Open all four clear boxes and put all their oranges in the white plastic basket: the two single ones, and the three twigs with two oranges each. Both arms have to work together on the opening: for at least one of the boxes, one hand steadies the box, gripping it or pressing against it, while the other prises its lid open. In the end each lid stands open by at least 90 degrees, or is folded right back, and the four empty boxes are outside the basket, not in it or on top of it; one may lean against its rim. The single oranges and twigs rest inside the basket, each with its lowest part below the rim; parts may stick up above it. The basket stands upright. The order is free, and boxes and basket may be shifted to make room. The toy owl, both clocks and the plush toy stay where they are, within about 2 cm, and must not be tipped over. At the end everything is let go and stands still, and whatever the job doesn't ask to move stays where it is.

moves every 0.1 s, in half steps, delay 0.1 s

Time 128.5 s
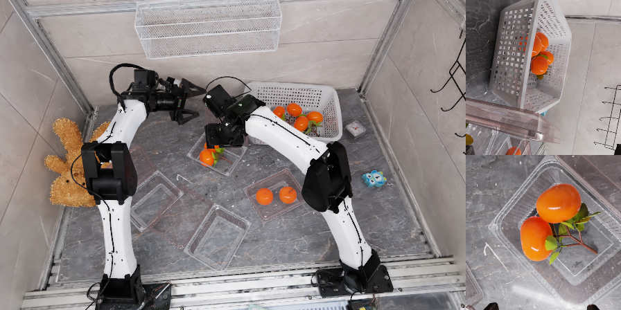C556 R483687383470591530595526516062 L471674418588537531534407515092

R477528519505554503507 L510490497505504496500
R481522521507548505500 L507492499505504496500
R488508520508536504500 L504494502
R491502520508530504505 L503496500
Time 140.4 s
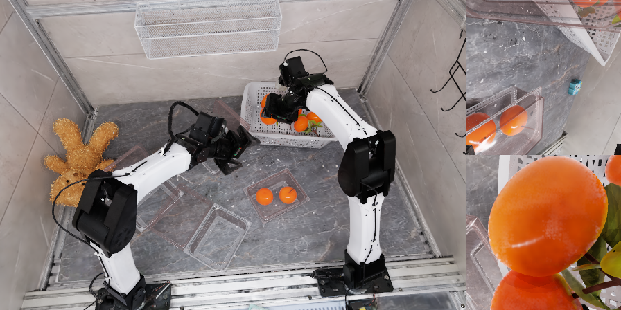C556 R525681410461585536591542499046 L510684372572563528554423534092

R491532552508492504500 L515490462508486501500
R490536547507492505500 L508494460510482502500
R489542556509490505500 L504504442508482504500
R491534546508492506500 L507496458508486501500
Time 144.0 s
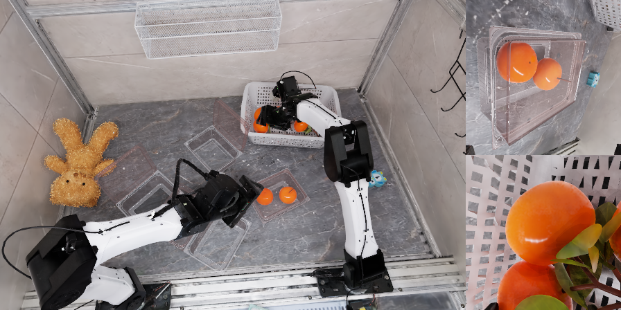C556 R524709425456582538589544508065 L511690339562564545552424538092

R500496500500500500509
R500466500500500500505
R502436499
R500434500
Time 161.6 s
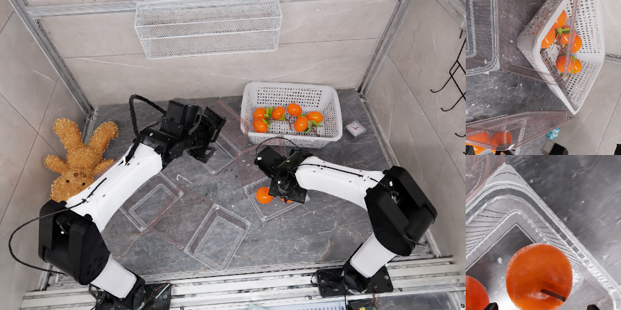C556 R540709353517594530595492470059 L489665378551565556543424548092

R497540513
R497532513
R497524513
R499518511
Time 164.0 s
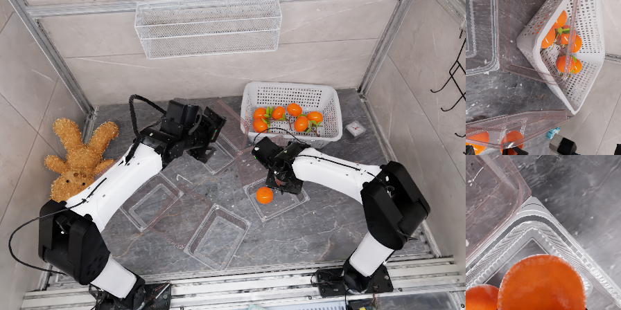C556 R538702358516594531595494469044 L489665378551565556543424548092

R513464484
R513480484
R510482490
R505482493
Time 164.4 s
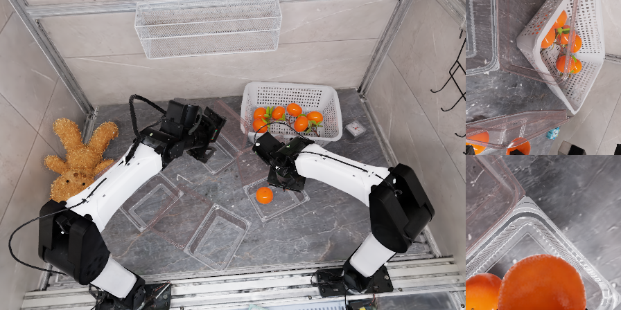C556 R539700357517594529595492469044 L489665378551565556543424548092

R503482495
R502482496
R502486499
R498492501
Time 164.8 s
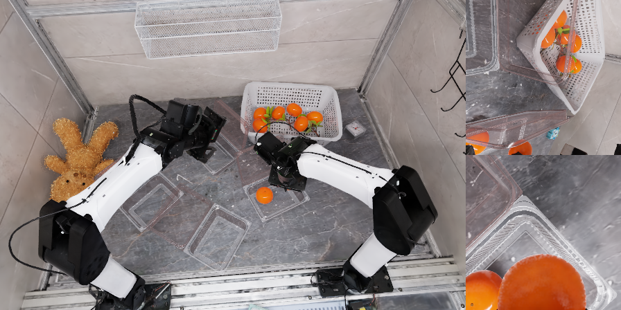C556 R540698356517594529595493469044 L489665378551565556543424548092

hold
hold
hold
hold
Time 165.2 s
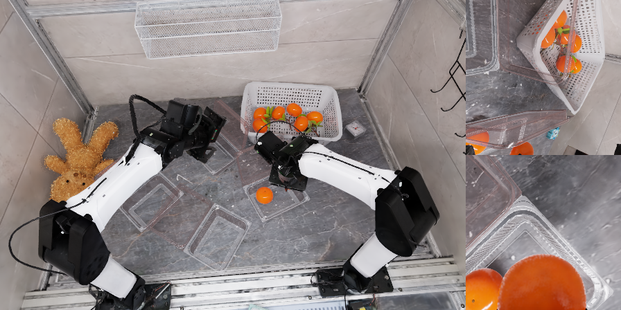C556 R539697356517594530595493469044 L489665378551565556543424548092

hold
R499472506
R500442510
R501412520500496500500
R511402522497494500500
R521410529495492497500
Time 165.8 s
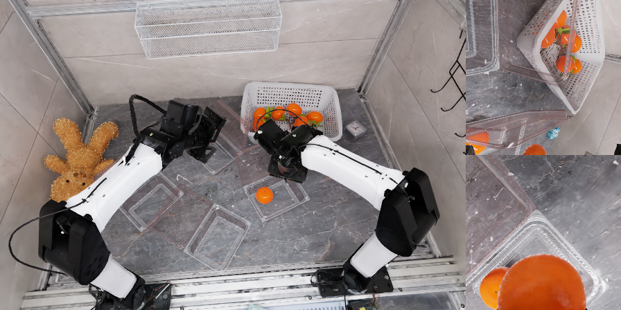C556 R537683361513593534595498469044 L489665378551565556543424548092

R523422535493490495500
R523444551492486494500
R520460566492484494500
R521480576492484494500
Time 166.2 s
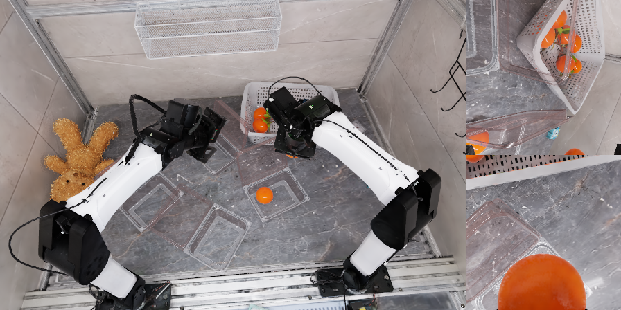C556 R541668371511592537596500472044 L489665378551565556543424548092

R518492579496482495500
R515502575496482495500
R516508577499482496500
R516508583500482497500
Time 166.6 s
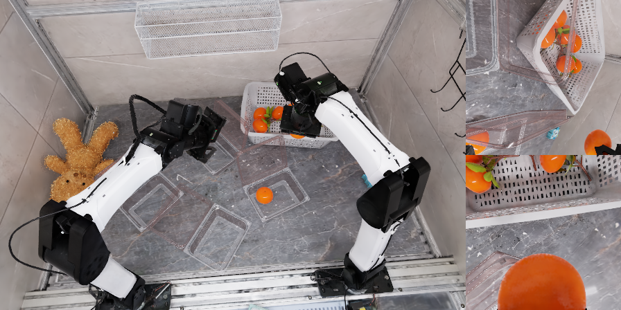C556 R545665384510592539597499477044 L489665378551565556543424548092

R518512586503484497500
R517522590502484499500
R517534590500486497500
R517542590500486497500
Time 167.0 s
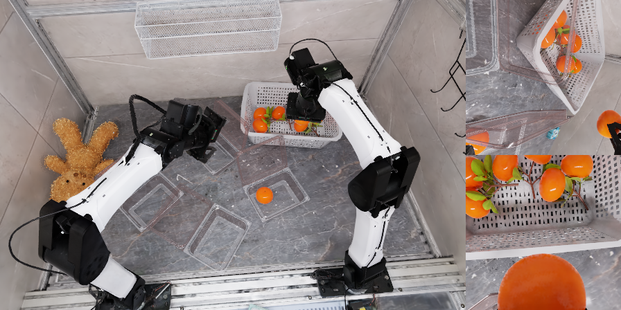C556 R549665397509591540598498482044 L489665378551565556543424548092

R512560581495488497500
R507572572493488498500
R503580567490490498500
R500590557492492499500
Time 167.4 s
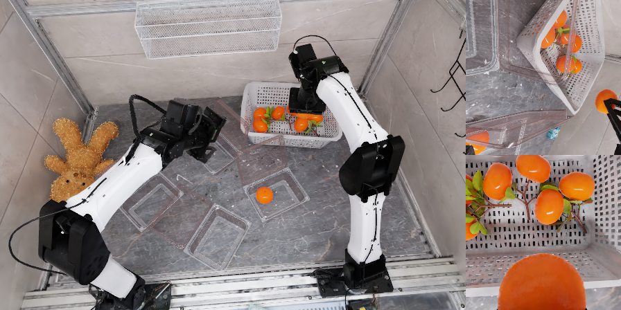C556 R552673406510592538599495485044 L489665378551565556543424548092

R499594552493492501500
R497586541496494501500
R497590534496496501500
R496592527
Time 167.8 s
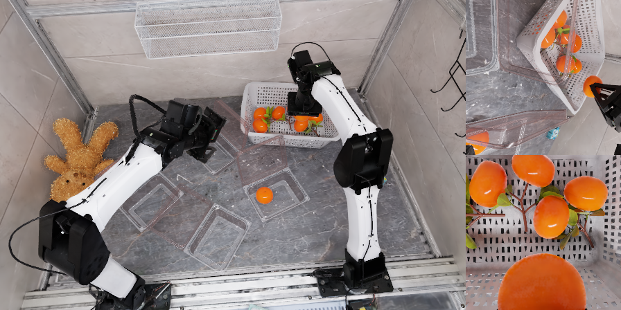C556 R553683412511593535599493488044 L489665378551565556543424548092

R496590524496498501500
R496582521
R498572520
R499564514
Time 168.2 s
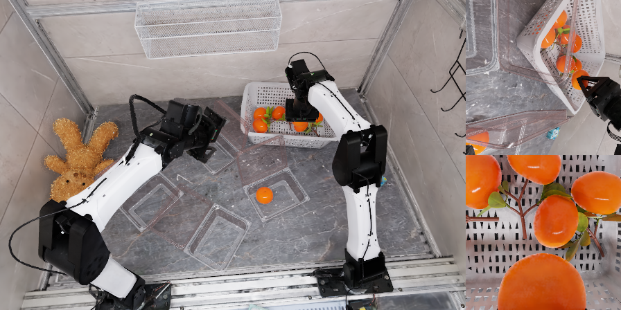C556 R553693414511594533599492489044 L489665378551565556543424548092

R497552513
R496546511
R496546508
R498550504
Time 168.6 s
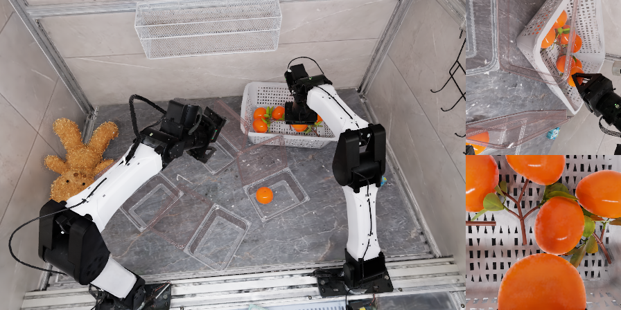C556 R553697415511593534599492489044 L489665378551565556543424548092

R500550503
R498546504
R498540504
R498534504
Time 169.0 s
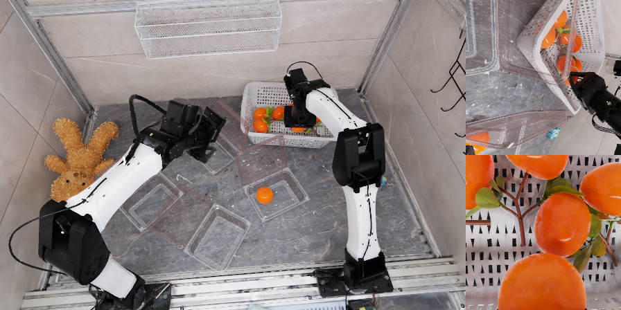C556 R553701414511594533599492489044 L489665378551565556543424548092

R498528504
R498526504
R498526501
R498526501
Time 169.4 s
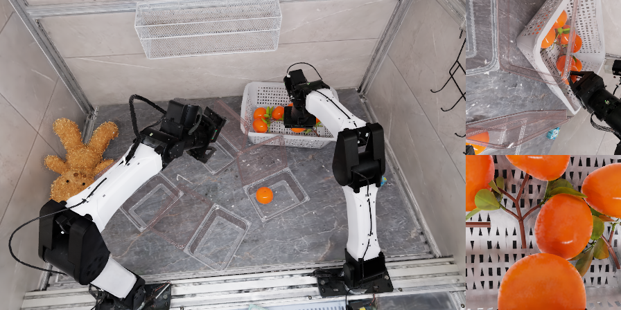C556 R553701415511593534599493489044 L489665378551565556543424548092

R500524500
R501520502
R501514502
R500510500
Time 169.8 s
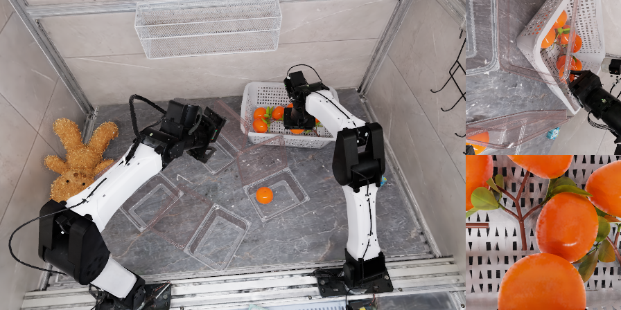C556 R553703415510594533599493489044 L489665378551565556543424548092

R499504498
hold
hold
hold
R499500498499498498514
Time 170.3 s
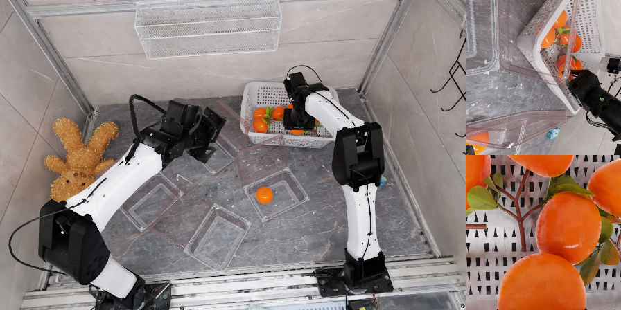C556 R553704415510594533599493489044 L489665378551565556543424548092

R499498498499498498505
R499498498499500498514
R499498498500500500510
R500496500500500500516
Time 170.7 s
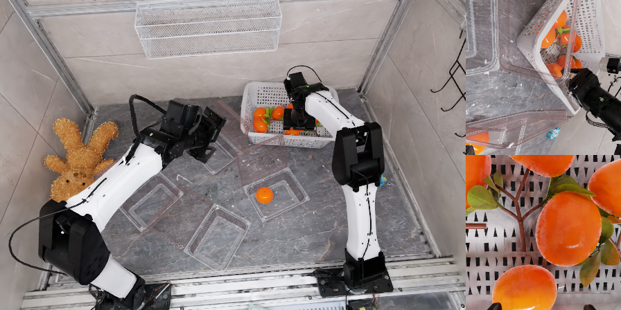C556 R553704415510594533599493490058 L489665378551565556543424548092

R502496499500500500509
R500466500500500500505
R500436500
R498436501
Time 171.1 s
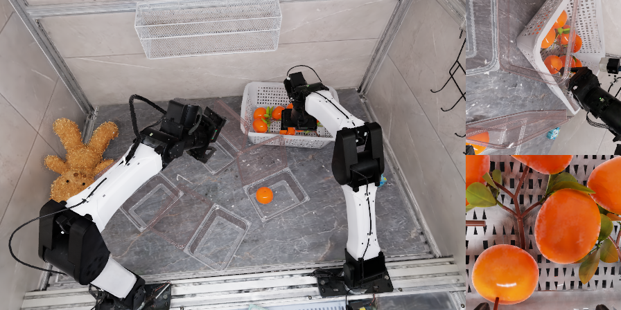C556 R553703415510594532599493490071 L489665378551565556543424548092

R492430491501496502500
R487432475497494500500
R484420471500490500500
R467412463505484503500
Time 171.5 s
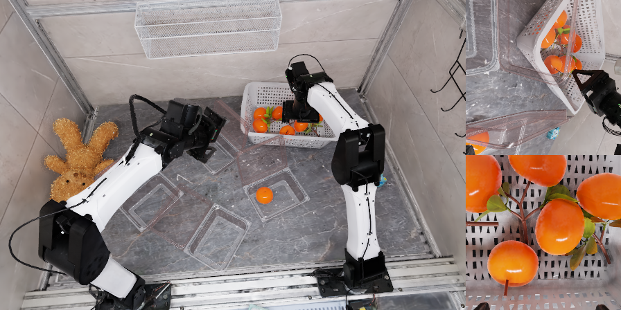C556 R553694415510594533599493490071 L489665378551565556543424548092

R453416448509478505500
R441408437512474508500
R452418451514478507500
R454420453515478509500
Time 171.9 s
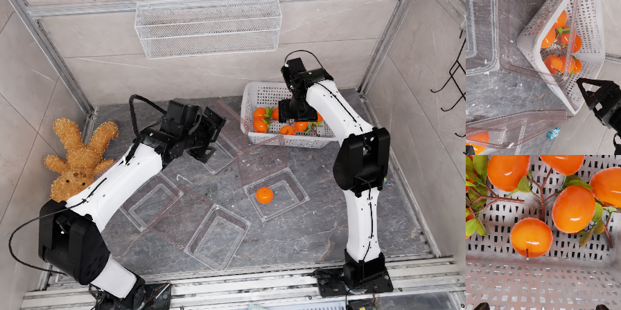C556 R546684408505593535600495501071 L489665378551565556543424548092

R456434446515476509500
R451438434515472509500
R455438451516476510500
R455430454521474514500
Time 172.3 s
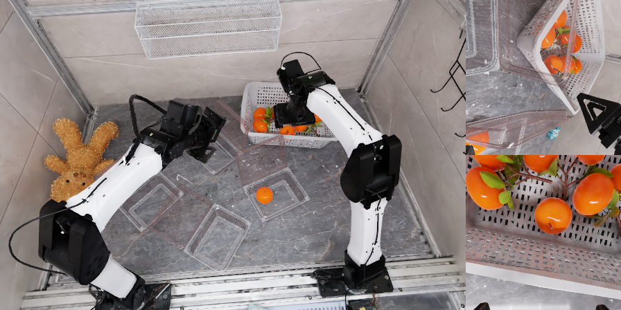C556 R541680399500593536599496511071 L489665378551565556543424548092

R455434449523474512500
R454438431520470512500
R458440449520476512500
R460444448521474514500
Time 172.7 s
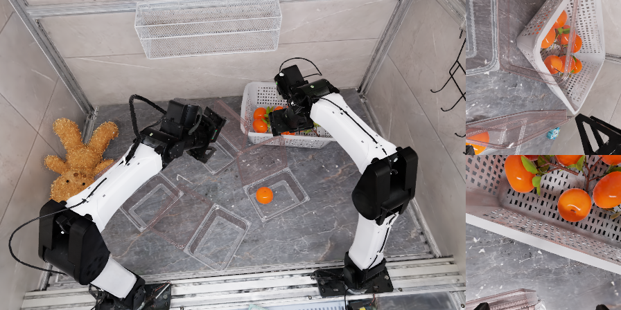C556 R535673389491591541597498525071 L489665378551565556543424548092

R462456441521472514500
R462466435520472512500
R458472433523470515500
R457482437525468518500
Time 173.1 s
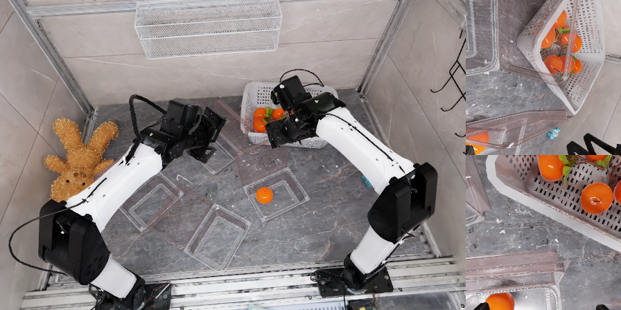C556 R532672380485589543594499535071 L489665378551565556543424548092

R461504439524468517500
R460514445524470517500
R463524455524472517500
R466530461525474518500
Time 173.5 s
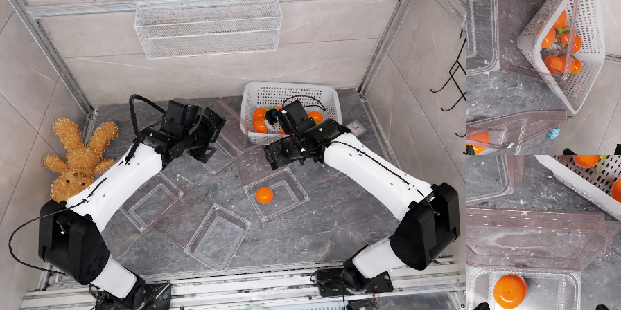C556 R529680366475586544587500550071 L489665378551565556543424548092

R469510478522482518500
R472510482522484518500
R472514482524484519500
R478514479520486518500
